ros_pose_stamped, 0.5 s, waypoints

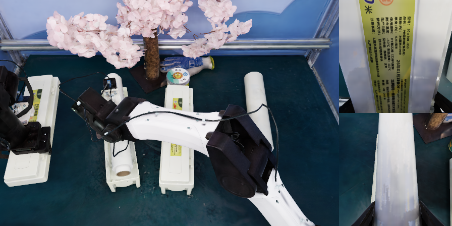R 357 140 107, 68 13 -72, 18 -98 -1, 54. L 236 340 138, 11 2 -99, 12 -99 0, 86. Camera -127 -5 739, 63 -1 -78, -1 -100 0
right_pose: {position: {x: 0.3572, y: 0.1403, z: 0.1068}, orientation: {x: -0.924, y: -0.082, z: -0.371, w: 0.039}}
right_gripper: {position: 0.0541}
left_pose: {position: {x: 0.2360, y: 0.3399, z: 0.1381}, orientation: {x: -0.997, y: -0.060, z: -0.056, w: 0.005}}
left_gripper: {position: 0.0863}

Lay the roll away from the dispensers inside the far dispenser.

right_pose: {position: {x: 0.3465, y: 0.1420, z: 0.0673}, orientation: {x: -0.931, y: -0.090, z: -0.353, w: 0.030}}
right_gripper: {position: 0.0132}
left_pose: {position: {x: 0.2360, y: 0.3399, z: 0.1388}, orientation: {x: -0.996, y: -0.063, z: -0.054, w: 0.007}}
left_gripper: {position: 0.0448}
